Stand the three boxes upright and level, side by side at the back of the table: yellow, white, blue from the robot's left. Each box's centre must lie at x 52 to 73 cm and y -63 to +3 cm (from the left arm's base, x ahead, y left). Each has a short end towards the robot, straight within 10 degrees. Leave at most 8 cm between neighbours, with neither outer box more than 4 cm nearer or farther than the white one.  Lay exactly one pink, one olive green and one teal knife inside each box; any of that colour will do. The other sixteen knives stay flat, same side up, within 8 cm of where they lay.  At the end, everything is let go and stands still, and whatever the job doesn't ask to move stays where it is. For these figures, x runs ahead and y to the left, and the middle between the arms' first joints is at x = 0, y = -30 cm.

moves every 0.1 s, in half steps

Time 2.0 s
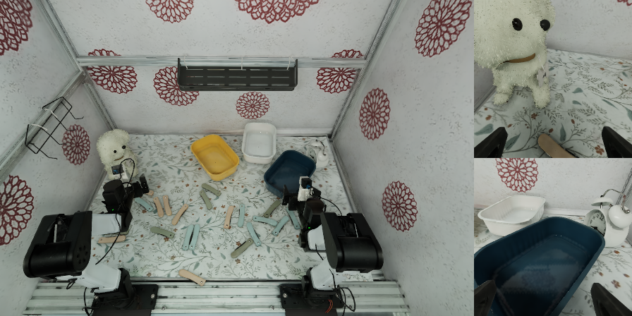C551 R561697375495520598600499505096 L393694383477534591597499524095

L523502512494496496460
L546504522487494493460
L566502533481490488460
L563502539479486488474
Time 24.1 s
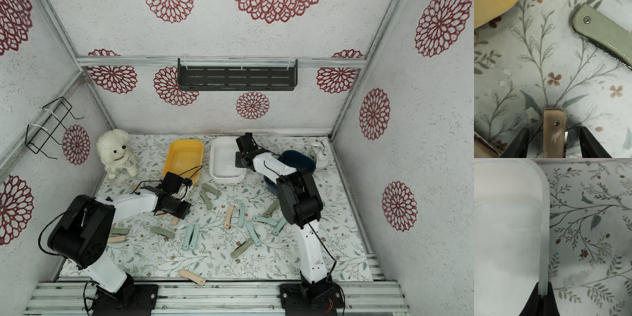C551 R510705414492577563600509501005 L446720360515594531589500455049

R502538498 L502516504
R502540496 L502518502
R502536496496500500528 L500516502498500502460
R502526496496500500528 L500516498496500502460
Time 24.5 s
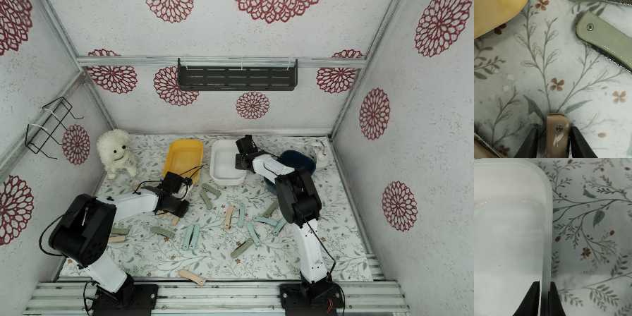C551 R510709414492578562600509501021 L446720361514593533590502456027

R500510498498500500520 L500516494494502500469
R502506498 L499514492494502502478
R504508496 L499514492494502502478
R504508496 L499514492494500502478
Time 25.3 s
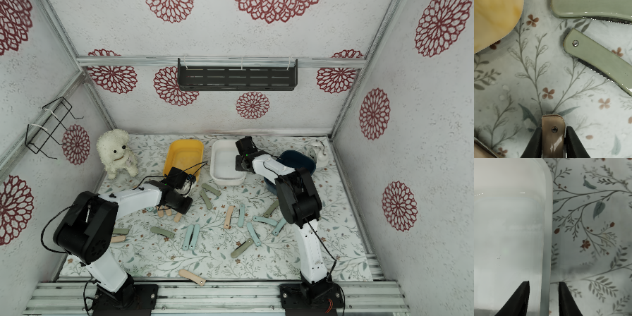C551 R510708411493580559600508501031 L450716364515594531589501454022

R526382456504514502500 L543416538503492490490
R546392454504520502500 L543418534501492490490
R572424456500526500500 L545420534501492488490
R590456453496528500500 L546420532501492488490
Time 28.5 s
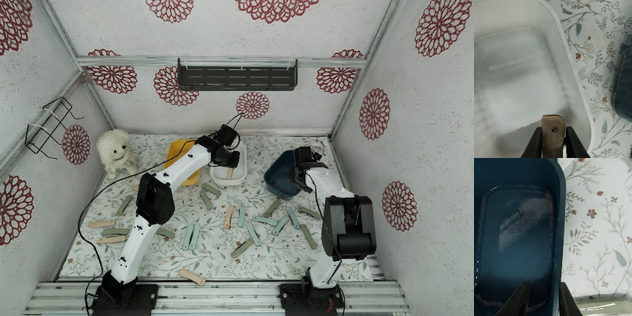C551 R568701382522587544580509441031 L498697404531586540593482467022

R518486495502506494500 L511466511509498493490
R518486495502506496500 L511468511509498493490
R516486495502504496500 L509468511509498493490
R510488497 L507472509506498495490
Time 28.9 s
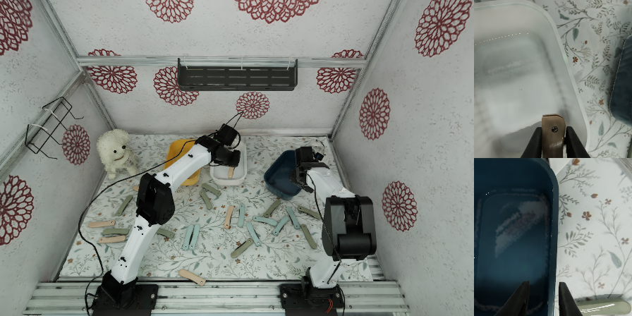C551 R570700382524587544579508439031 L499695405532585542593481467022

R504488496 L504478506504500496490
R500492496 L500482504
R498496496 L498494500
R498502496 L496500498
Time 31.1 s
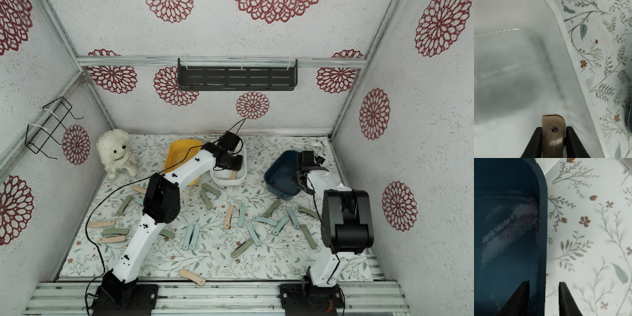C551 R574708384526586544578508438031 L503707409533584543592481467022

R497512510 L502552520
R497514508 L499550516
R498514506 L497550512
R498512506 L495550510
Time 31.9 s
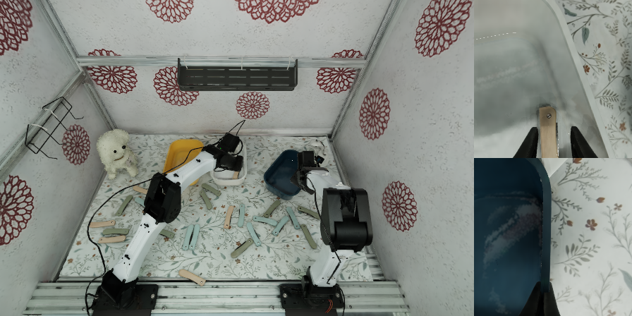C551 R573709386525586545579510439005 L503711411534583544592480467031

R500504494 L496528502
R500502494 L500510500
R500502494 L504494500
R500504494 L504492500
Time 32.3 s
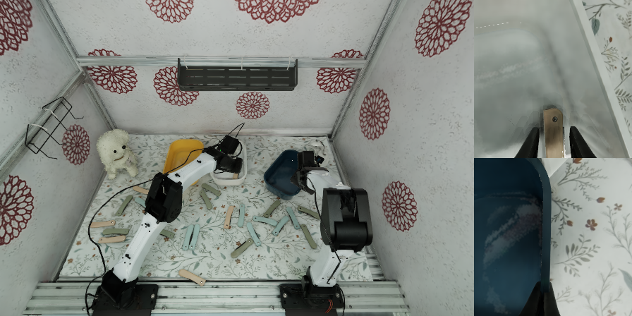C551 R573709386525586545579510439005 L502714411533584543592480467030

R498486504496498500496 L499464492
R495470512496494500496 L495438484
R490456523498484498496 L490414473500496502514
R485446533500474500496 L485390465500492502514
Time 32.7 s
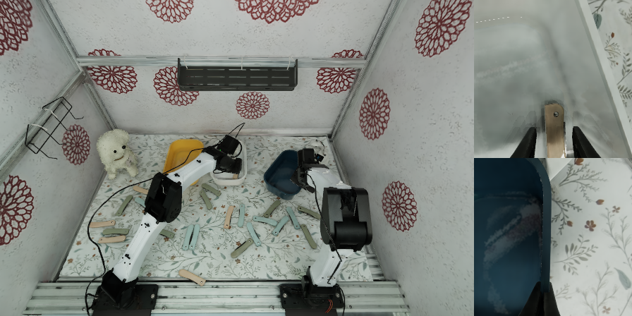C551 R573707386524587543581506442005 L501713410532585541593481468039

R478444548504466500496 L475372456498480502508
R473444560506462502496 L466370449498468504500
R471456566508460503496 L455394436493462507500
R470466568508458505496 L446420425489458509500
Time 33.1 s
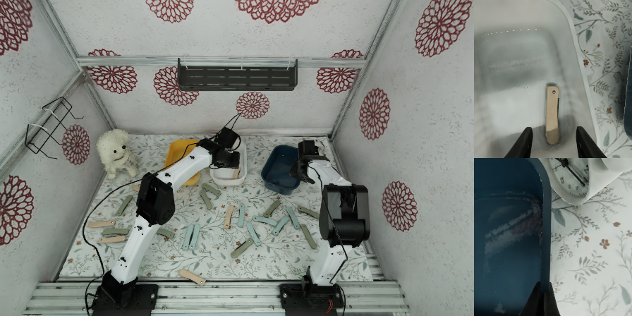C551 R570702392516587546590505458005 L497698404526586543596481479043

R468472570508458505496 L436446419487456511500
R468472574508458505496 L428458420489454511500
R466468576510458505496 L426464424491454511500
R466468574510458505496 L428464426493454509500
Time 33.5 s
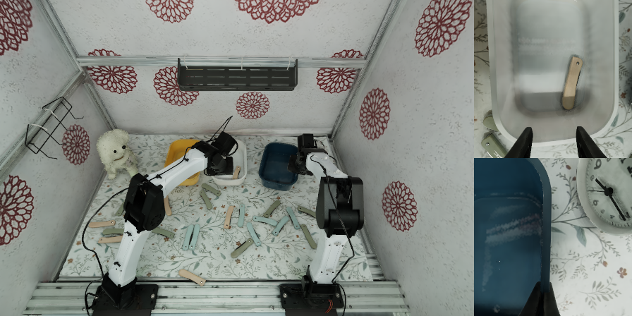C551 R566703401507588547597505476005 L487697393513591539599487499043

R466468572510458505496 L432468428495454510500
R466470570510458505496 L432476428495454510500
R469472562509464507496 L432488428495454512500
R474472550509470507496 L433498432495454512500
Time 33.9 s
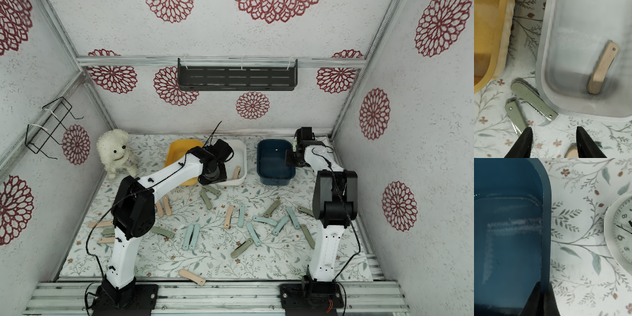C551 R563702410498588547600505494005 L478699383501594535598492520043

R479472534507480507496 L450492452499464508500
R486470525507488507496 L457494458499468508500
R488470521509492507496 L461494463501470508500
R490470519509496507496 L463496463501472508500
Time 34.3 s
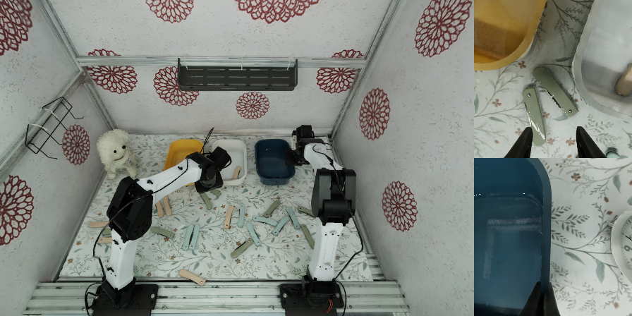C551 R562702411495588546600505500005 L472704377492595531594496534043

R490472519509498507496 L470490470504478506500
R492472521509498507496 L476486476504480504500
R492474519509498507496 L480482480506482504500
R495482514508500505496 L481482482506484504500
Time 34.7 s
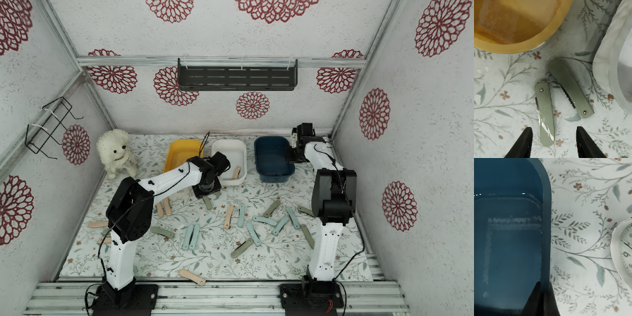C551 R561700413493587549600508502005 L470707374488595528591499542043

R498494506 L481482482506486504500
R500496506 L483482485506488504500
R500496504 L483480485505488506500
R500496502 L483480485505488506500
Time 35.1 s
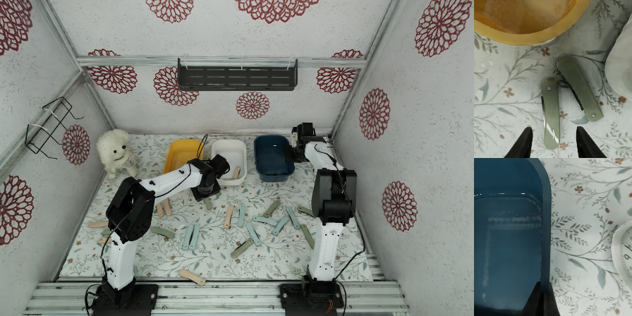C551 R561699413492586550600508502005 L468709373486595527589500546043

L485478487505490506500
L485478487504492506500
L489476489504494504500
L489474489504496504500
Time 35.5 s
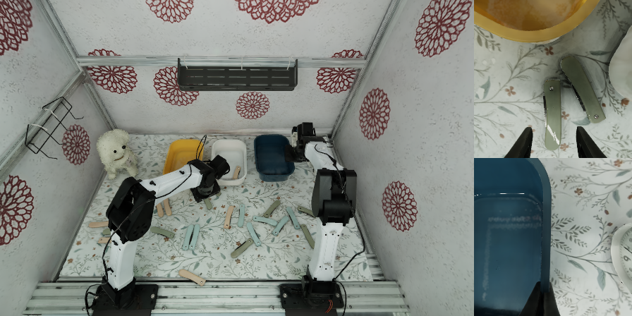C551 R561699414492586550600508502005 L468710373486595527587500548043

L489476489504496506500
L489474489504498506500
L489476489504498504500
L491480493
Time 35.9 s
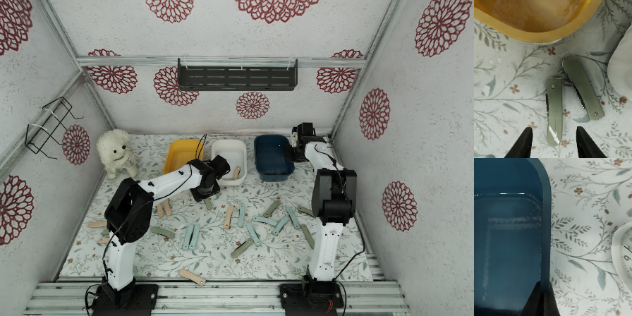C551 R561699413492586550600509502005 L467707372484595528587500549043

L492490495
L494500498
L498506498
L500506498
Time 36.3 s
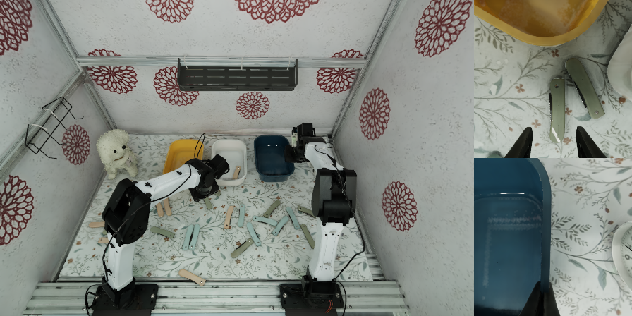C551 R561699413492586550600508502005 L466706372483594529587500550043

L500506500
L500504500
L502504500
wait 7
R500508502 L506530504
R502520502 L509556509
R502532502 L509572509
R502536504 L509576509
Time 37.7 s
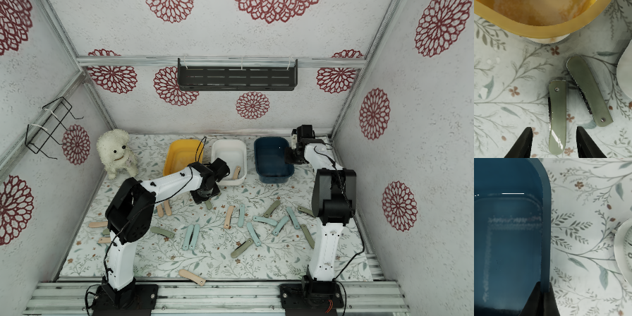C551 R561702412492587549600508501005 L467713372483594528587501550043

R501538508 L509560507
R501540510 L511544509
R501544510 L509538509
R501548508 L505538506
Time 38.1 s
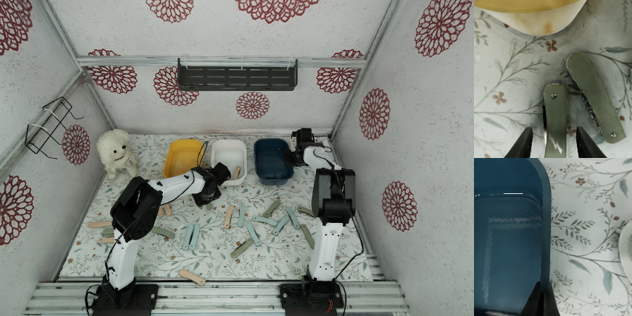C551 R561705413492586551600508502005 L468719373483594529587500550043

R501542508 L504532502
R501536508 L502524502
R502532506 L502518502
R502534504 L502518500
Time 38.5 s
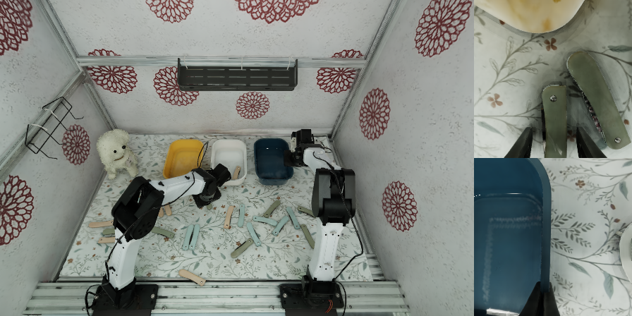C551 R561706413492585552600508502005 L468720373483594529587500550043

R500536502 L500518500
R500536502494498502496 L500518500
R500534500494498502528 L500518498498500502460
R500526500494498500528 L500518498498500502460
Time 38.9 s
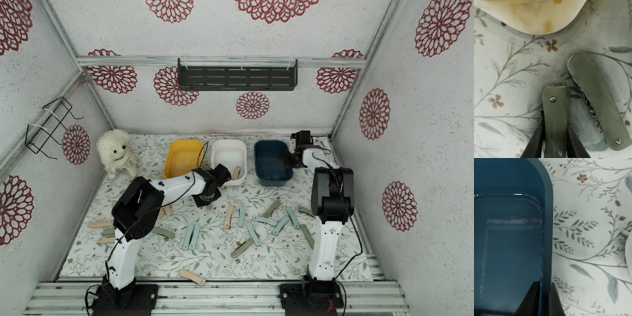C551 R561709414492586551600508502021 L467720373482594529587501550023

R500510500498498500520 L502516498498500500477
R500504498 L502516498496500500478
L502514498496500500478
L502516498
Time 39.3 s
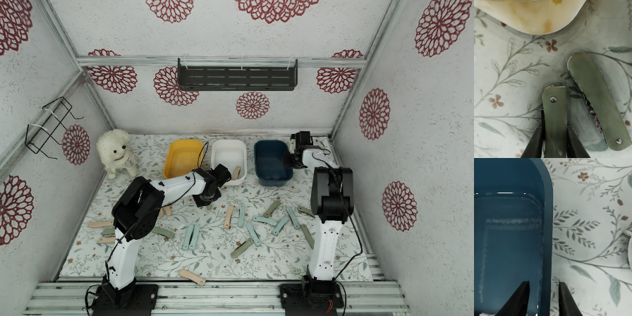C551 R561710414492586551600509502031 L467720373482594530587501550022

R501478490 L502482498
R499454482 L500448496498502498490
R498434476 L502420498502508496490
R498412474 L502396500506512495490
R494396469504506500519 L504372504511518493490
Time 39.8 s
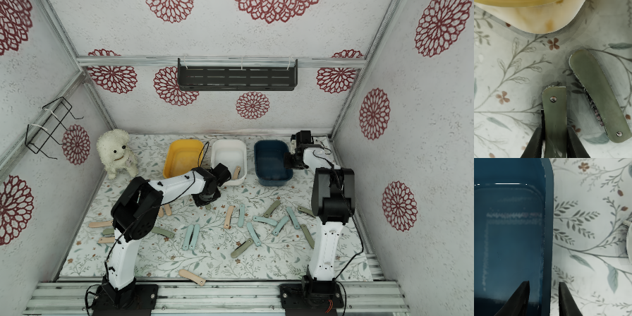C551 R561707410492588548600509501036 L467717372482594528588503547022

R493396463504514500519 L507354509515520489490
R484420451500522500510 L505350508517522489490
R481448440496528498500 L502358504515522491490
R470472429492528497500 L500364502515522493490
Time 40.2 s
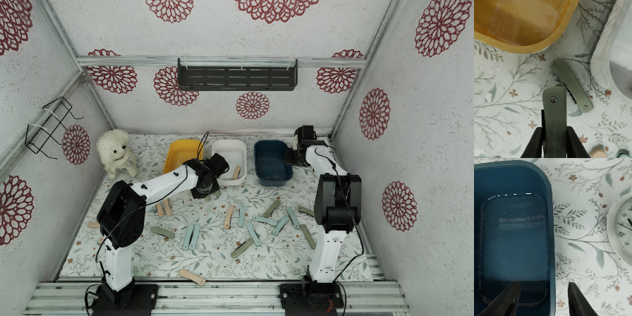C551 R559697405495587549599509493049 L469701373489593535592497538022

R464486423490528497500 L502364504515522493490
R470486423492530497500 L505366510515522491490
R476480426494534498500 L507364519515522491490
R478478428496534498500 L515382533515522491490
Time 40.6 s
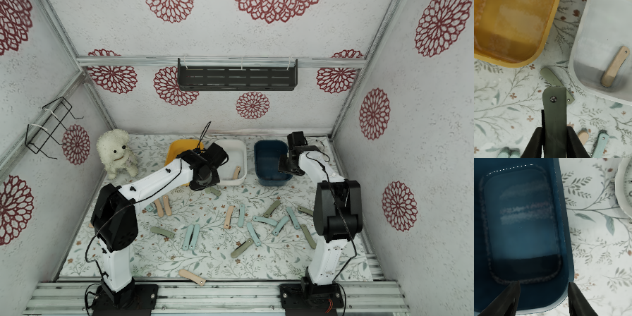C551 R553697395501590544598508482049 L472688376495591541596493528022

R478480430496534498500 L518400548515522491490
R478486428494534496500 L521434562515520493490
R480492426494534496500 L525470568510520495490
R480496426494534496500 L528494571510522497490
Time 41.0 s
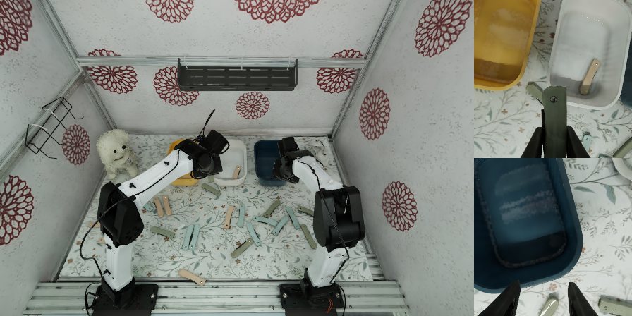C551 R548698386506591540595507469049 L476682384501589546598489519022

R482500424494534496500 L534494577512522495490
R484502428494536496500 L538482581517522491490
R486506429495536494500 L541474588521522488490
R488510429495536494500 L539476585521522488490
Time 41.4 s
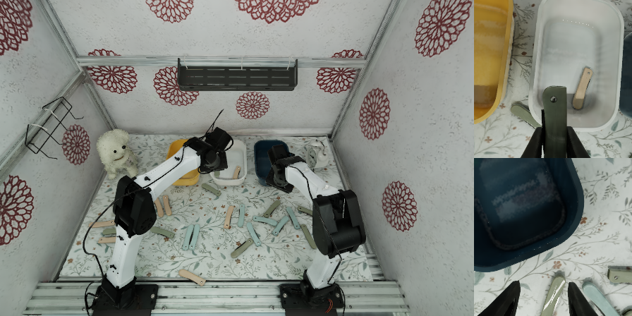C551 R543701376512593535590505456049 L481688395506588547599488509022

R488512429496534494500 L539480585521522488490
R488512429496534494500 L541482586521522488490
R489510433496534494500 L539480585521522488490
R498502452498528494500 L529470565519518487490
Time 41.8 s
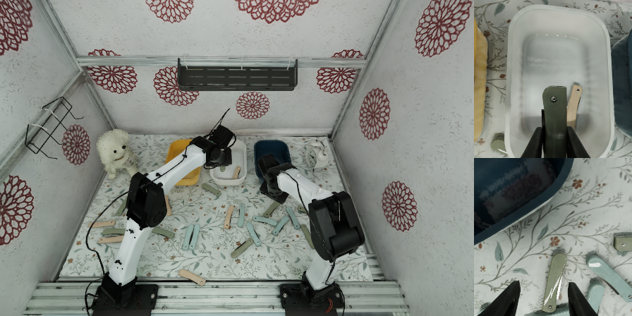C551 R539706368516594529584503445049 L487693405513585550599486498022

R502500454500526494500 L525464560519516489490
R504498456501522492500 L524462556517514489490
R500500454499520492500 L525460558519514487490
R503494462501516492500 L516464547515510489490
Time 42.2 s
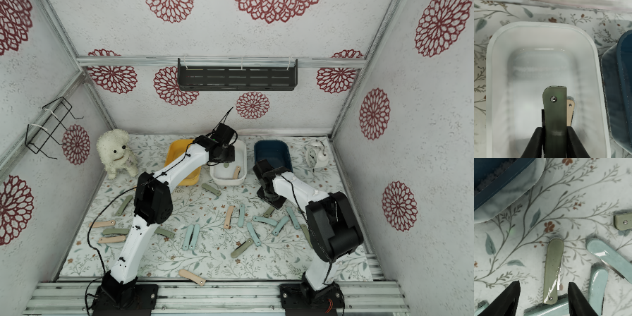C551 R537708363518595526578502438050 L491695412518583553598484492022

R508492471501512492500 L511466539513510491490
R514490475501510490500 L513458539513508491490
R512488479501508490500 L511458535513508491490
R512488479501506490500 L508460531513506493490
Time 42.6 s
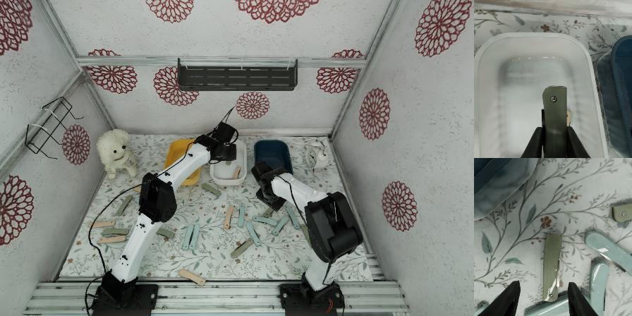C551 R536708362519595525576502435050 L494696416522581554598482488022

R512488479501504490500 L502466526510506495490
R512488481501504490500 L504464528510506495490
R512488479501504490500 L504464530511506493490
R514488479501502492500 L500462524509504493490
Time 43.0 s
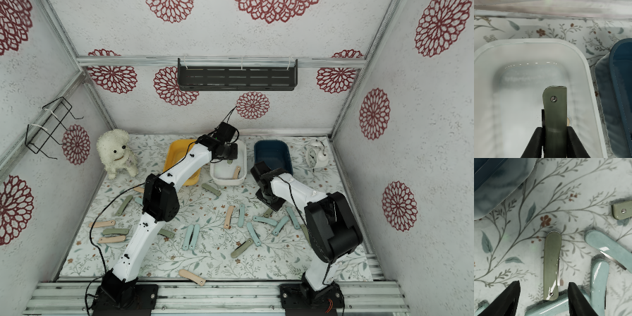C551 R536708362520595525575502434050 L495697418523580555597482485022

R514488481501502492500 L495462516506504495490
R514488481501502490500 L495458514506502495490
R513486485501502492500 L495456512508502495490
R511488487501502492500 L495458512508502495490
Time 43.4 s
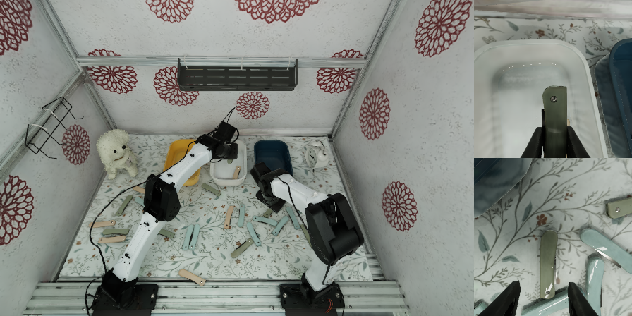C551 R537708360522594525575501434050 L495697419524580555597482485022

R509492489 L495460512506502495490
R507498493 L495460510506500495490
R502500496 L497460510506500495490
L500476504
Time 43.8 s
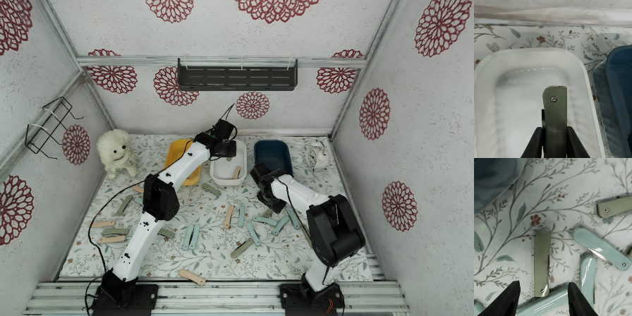C551 R538707359524594525574499433050 L494694420525579556597480484022

L502482500
L502486498
L500486498
L500486498
L500486498
L500488498
L500488500
L500490498
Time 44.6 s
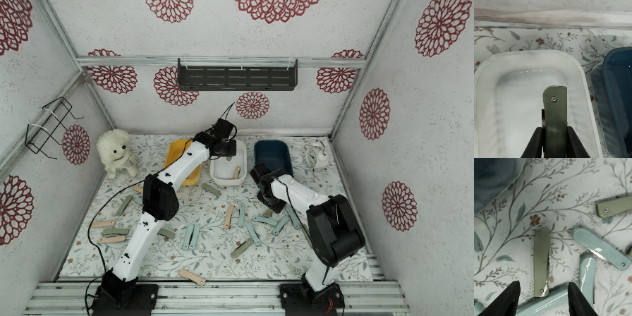C551 R538707359524594525574498433050 L494693420526578556597480484022

L500494498
hold
hold
L502508500
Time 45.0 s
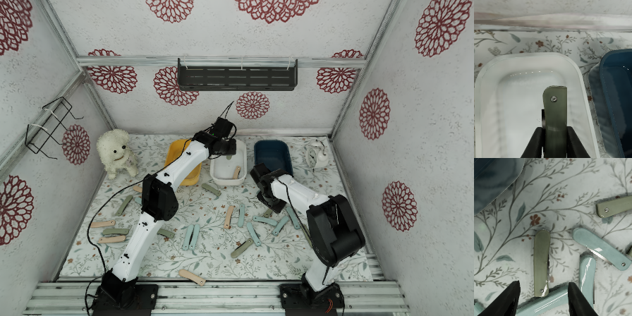C551 R538707359524594525574498433050 L494691420526578557596479484022

L502510500
L502508500
L502508500
L502508500
L500508500
L500508502
R497526508 L501528508
R497552514 L503546514
R497568514 L504568522
R502580504 L504586526
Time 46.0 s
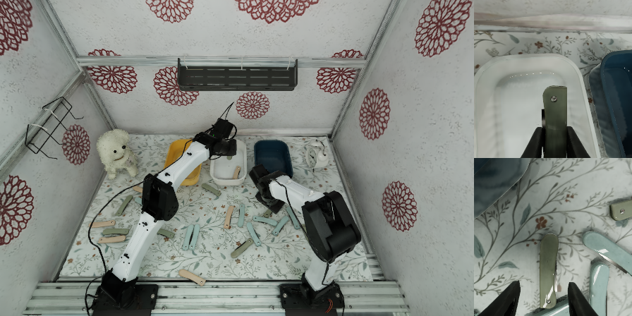C551 R537712361524594526574500433050 L495693421527577558596479483022

R504566500 L504602530
R502552500 L500612530
R502544500 L496602526
R504544496 L494588522
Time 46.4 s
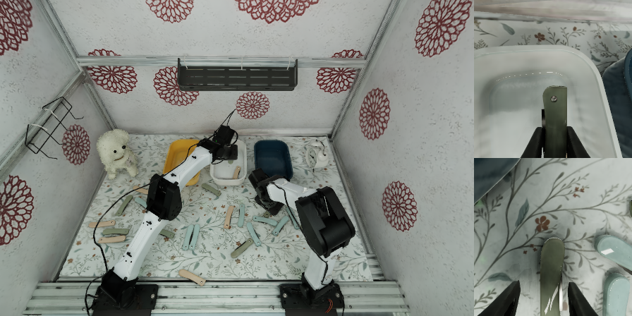C551 R537718363523593527574501433050 L496705425526578557596479484022

R507536493 L497564516
R507528489 L497556512
R507522489 L495550508
R509520487 L494548505
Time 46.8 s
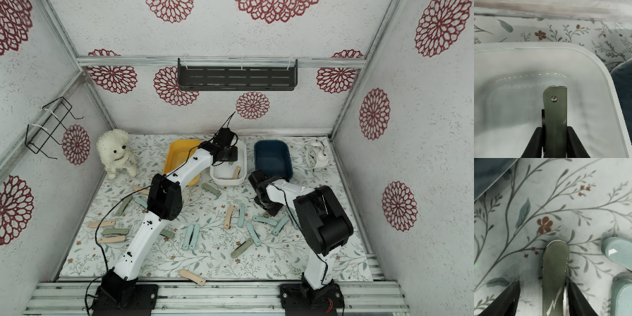C551 R536720363523593528574502433050 L496708426527577558596479483022

R509520485494500498500 L494540505
R509520485494500498500 L494536505
R509518487494500498460 L494538504498500504514
R507514491494500498460 L494538504498500504507
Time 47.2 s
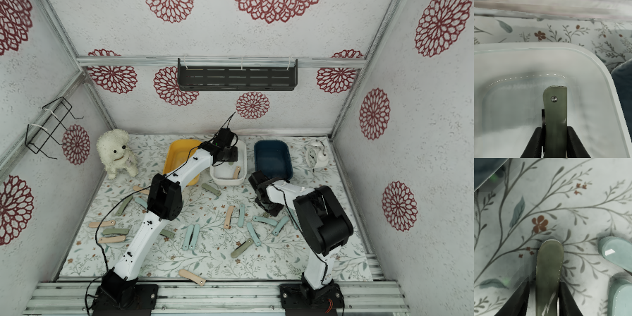C551 R537720362524593527574500433027 L496709426527577558596479483027

R505514492496500500469 L494536504496500504506
R502514494496500502479 L492532501
R503514492496500502479 L494518500
R503514492496500502479 L498496498
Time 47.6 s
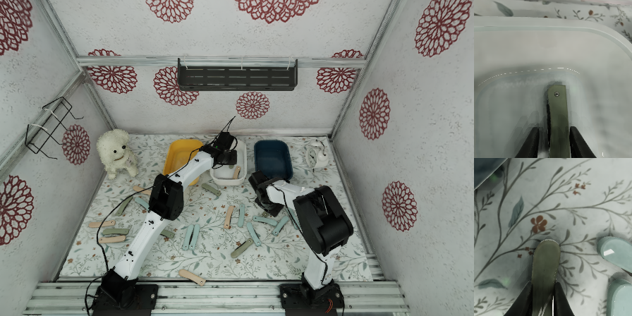C551 R537720362524593527574500433022 L495716426525579556597480484030

R503514492 L502482498
R502488496 L503454492
R504464500 L501428484
R505444506494496500490 L502402472502500498514
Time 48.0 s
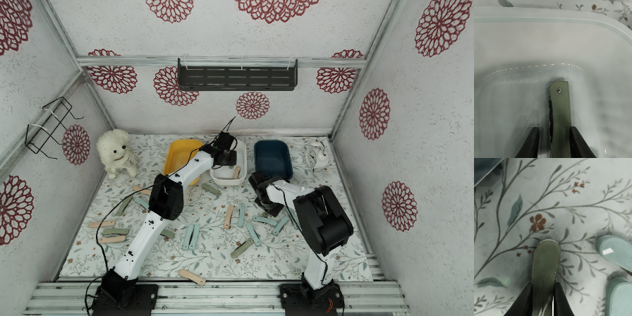C551 R537720362524594525575499433022 L494716425524580554597481484032

R505424514496492498490 L505376466504500498514
R505414518498488496490 L506364454504500498509
R509410513498488496490 L507376442500498502500
R513410511496486494490 L512408425494498505500
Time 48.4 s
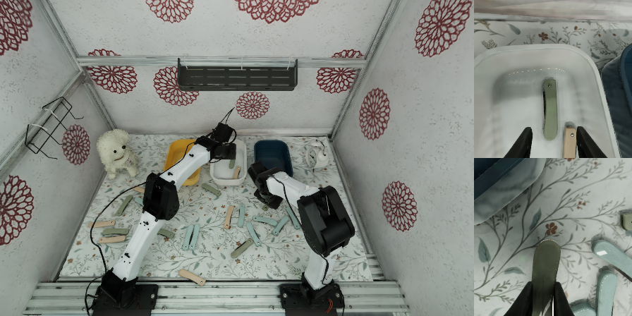C551 R536710365524594525578497437022 L494699421525579556597481483043

R517410511496486494490 L513436411489496509500
R519414518497486492490 L510458402487496511500
R520416524497486492490 L506466398489494511500
R523426534497486492490 L506468402491494509500
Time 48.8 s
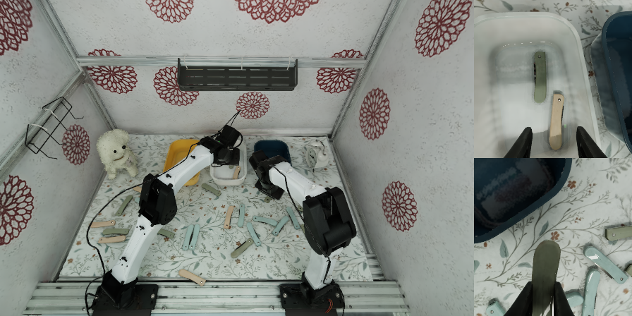C551 R537699369524594526582495443022 L497696407520585549598486484043

R527438540495486490490 L508468406493494507500
R531462545493486487490 L509472410496492506500
R532478549491484487490 L507480408496492506500
R532484553493484487490 L505486408495492508500
